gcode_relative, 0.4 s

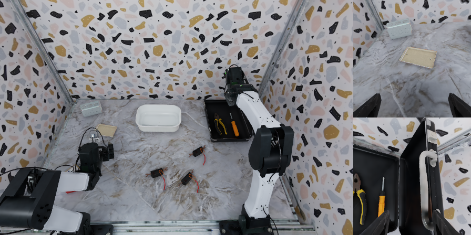R 524 -349 241, 62 -48 -62, 0 -80 60, 56. L 354 315 88, 89 21 -41, 17 -98 -13, 94. Camera -145 -12 855, 66 -4 -75, -3 -100 3

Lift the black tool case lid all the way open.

T1 G91 G1 X-0.1 Y5.8 Z13.2 A6.3 B-6.3 C1.4 S56.0
